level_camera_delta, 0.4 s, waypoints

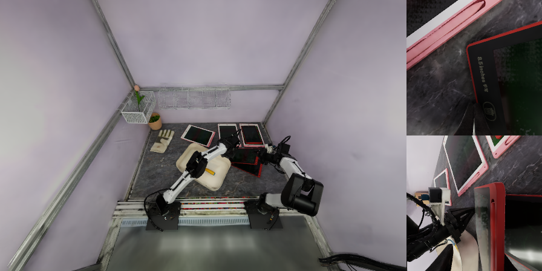R 367 750 427, -55 60 58, 53 79 -31, 46. L 221 865 494, 30 92 26, 79 -9 -61, 0. Camera 879, 0 78 63, 100 0 0

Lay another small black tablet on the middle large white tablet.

R501501502503500502499 L501525482494504503500
